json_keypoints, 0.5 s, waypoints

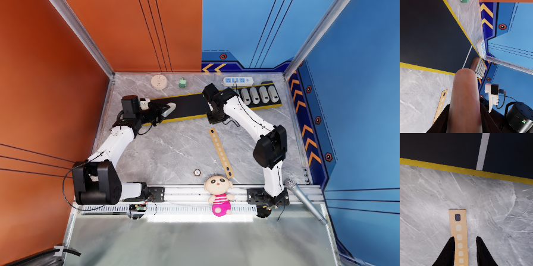R 370 -46 100, 10 2 -99, 33 -94 1, 26. L 390 200 163, 57 -67 -48, 42 -27 86, 34. Camera 5 33 853, 36 0 -93, 2 -100 0
{"right": {"points": [357.2, -48.7, 219.2, 362.0, -24.4, 99.5, 377.2, -67.7, 100.1]}, "left": {"points": [322.3, 279.7, 221.4, 401.6, 192.4, 186.5, 378.8, 206.9, 139.9]}}

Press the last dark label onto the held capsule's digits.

{"right": {"points": [347.7, -34.0, 158.5, 337.5, -14.5, 38.4, 353.7, -56.8, 38.6]}, "left": {"points": [335.6, 238.3, 206.2, 364.6, 122.8, 183.5, 331.3, 121.4, 174.4]}}
